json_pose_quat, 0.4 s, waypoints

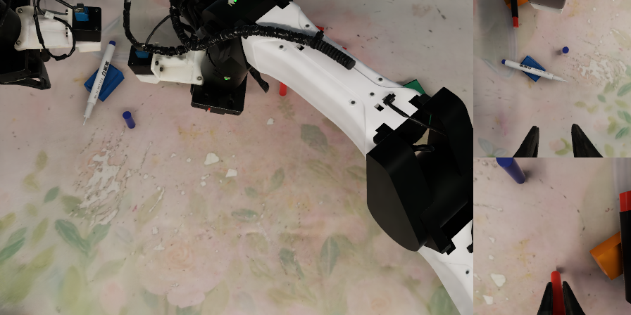R 373 60 44, 3 25 -97, 99 -11 1, 11. L 366 260 146, 1 -21 -98, -100 -7 0, 32. Camera 4 -1 855, 33 3 -94, 0 -100 -3
{"right": {"position": [0.373, 0.060, 0.044], "rotation": [0.083, -0.738, -0.663, -0.097], "gripper": 0.011}, "left": {"position": [0.366, 0.260, 0.146], "rotation": [0.072, 0.729, -0.676, 0.075], "gripper": 0.032}}

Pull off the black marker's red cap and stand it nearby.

{"right": {"position": [0.373, 0.060, 0.041], "rotation": [0.087, -0.736, -0.665, -0.096], "gripper": 0.000}, "left": {"position": [0.363, 0.259, 0.148], "rotation": [0.073, 0.726, -0.680, 0.077], "gripper": 0.034}}
